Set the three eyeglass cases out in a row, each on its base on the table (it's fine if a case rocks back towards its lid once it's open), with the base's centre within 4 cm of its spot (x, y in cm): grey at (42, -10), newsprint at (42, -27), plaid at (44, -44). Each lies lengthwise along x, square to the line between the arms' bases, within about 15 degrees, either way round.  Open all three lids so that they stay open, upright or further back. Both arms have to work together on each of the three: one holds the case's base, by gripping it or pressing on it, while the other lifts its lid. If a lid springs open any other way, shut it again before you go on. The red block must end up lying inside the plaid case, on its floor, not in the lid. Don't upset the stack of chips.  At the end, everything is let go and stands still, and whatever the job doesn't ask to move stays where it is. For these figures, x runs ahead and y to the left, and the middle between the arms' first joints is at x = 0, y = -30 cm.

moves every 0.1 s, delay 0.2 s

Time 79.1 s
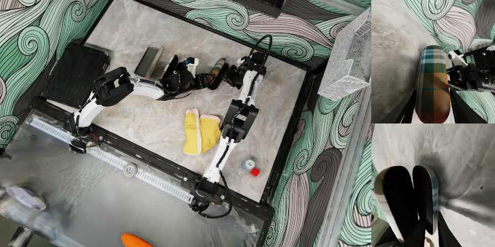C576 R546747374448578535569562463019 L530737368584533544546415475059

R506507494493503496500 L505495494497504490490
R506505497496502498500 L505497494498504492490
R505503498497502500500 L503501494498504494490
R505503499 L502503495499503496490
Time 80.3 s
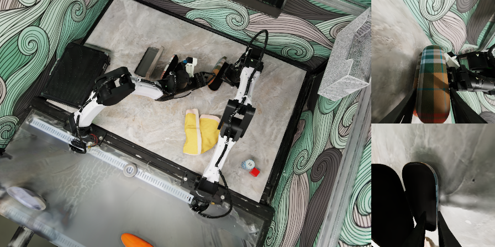C576 R546748372456585528573552456019 L531734368588523541534408479059

R500504499 L500503498
R500497500 L500502498
R501494501 L500502499
R501495501
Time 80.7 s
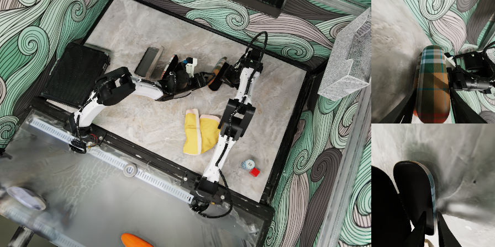C576 R546750371455586526573552455019 L531734368588523541533408479059

R500495501 L500502499
R501495501
R500495501
R501495501
R501495500
R500495500
R501495500
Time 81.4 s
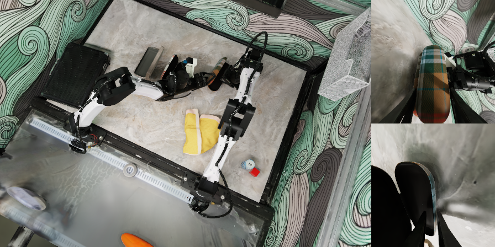C576 R546750372455585526573552455019 L531735368588524541534408479059

R501496500
R500496500 L501498500
R500496500 L501498500
R501497500501500499487 L497498502500499500518
R501499500501500499487 L493498504500499500518
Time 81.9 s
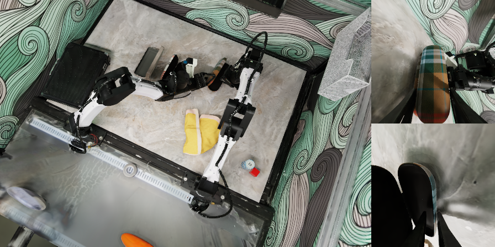C576 R546750372455585527573552456019 L531735368588524540535409479059

R501500500500500499494 L488496507500499499514
R503499501 L482492511
R505499500499500496500 L476485512
R506499499498500495500 L472482511
